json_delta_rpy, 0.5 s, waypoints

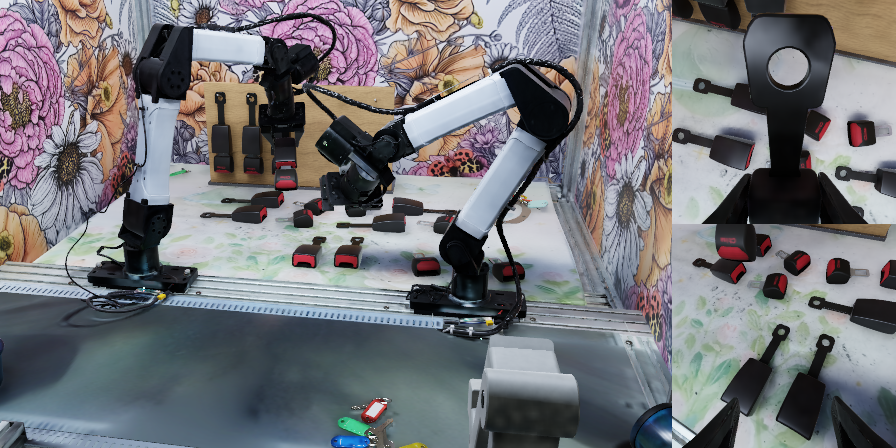R 146 -57 129, 66 37 -65, 43 -90 -8, 67. L 377 113 185, 46 5 -89, 20 -98 5, 47. Camera -1079 -254 595, 91 16 -38, 17 -99 0

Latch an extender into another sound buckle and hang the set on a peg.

{"right": {"position": {"x": -3.1, "y": -131.5, "z": -48.4}, "rotation": {"roll": -13.8, "pitch": 18.0, "yaw": -7.6}, "grip": 0.74}, "left": {"position": {"x": 108.6, "y": -15.9, "z": 36.5}, "rotation": {"roll": 5.8, "pitch": -17.5, "yaw": -10.6}, "grip": 0.02}}
